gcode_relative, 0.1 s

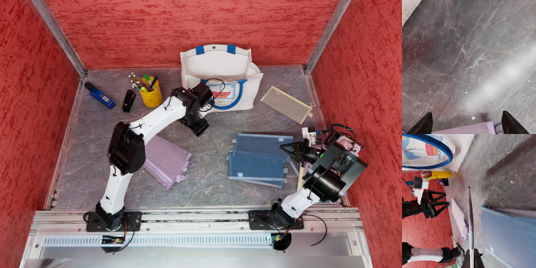R 244 -339 127, 48 78 -40, -18 -36 -92, 2. L 353 -2 93, 11 -9 -99, -69 -73 -1, 69. Camera -142 -30 982, 47 0 -88, -1 -100 -1

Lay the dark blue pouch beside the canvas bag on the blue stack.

T1 G91 G1 X-9.1 Y-0.2 Z-2.0 A-0.1 B0.0 C0.2 S0.0
T2 G91 G1 X-1.9 Y12.5 Z-3.6 A1.0 B0.9 C0.1 S83.3
